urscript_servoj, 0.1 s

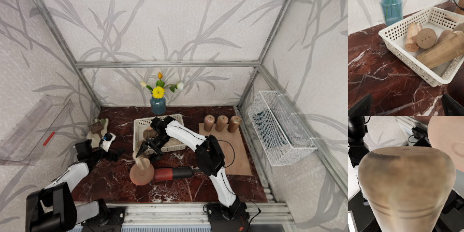R joints 43 126 111 -78 -75 40, 196 100 228, -67 70 -25, -36 -59 -72, 59. L joints 17 75 30 1 46 33, 329 274 127, 69 -55 -48, -62 -78 1, 95. Camera -91 -45 878, 64 -1 -76, -4 -100 -1
servoj([0.7512, 2.1916, 1.9391, -1.3639, -1.3177, 0.6966]) # right
rq_move(96) # right
servoj([0.2890, 1.3098, 0.5309, 0.0229, 0.7945, 0.5824]) # left
rq_move(0) # left

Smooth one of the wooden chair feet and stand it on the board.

servoj([0.7429, 2.1948, 1.9965, -1.4091, -1.4178, 1.2372]) # right
rq_move(204) # right
